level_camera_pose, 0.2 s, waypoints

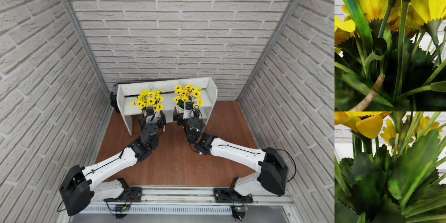R 89 551 489, -13 1 99, 99 0 13, 90. L -83 552 464, -9 0 100, 100 0 9, 89. Camera 885, 0 76 64, 100 0 0
R522638372487501599599500513090 L479638366491500600600500509089

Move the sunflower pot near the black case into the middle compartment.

R532639374487502599599499513072 L487639368487501599599502513072
